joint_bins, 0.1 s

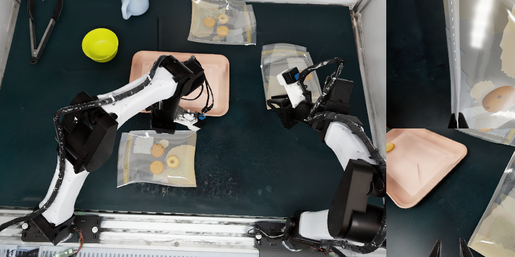R joints -11 89 43 -10 -44 -32, 352 -251 90, 52 61 -60, 64 -74 -19, 16. L joints -42 133 107 -83 -1 48, 278 64 35, -23 22 -95, -97 -3 23, 2. Camera -23 -38 918, 33 1 -94, 3 -100 0

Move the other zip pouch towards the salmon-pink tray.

128 128 128 128 128 128 43 128 128 128 127 128 128 43
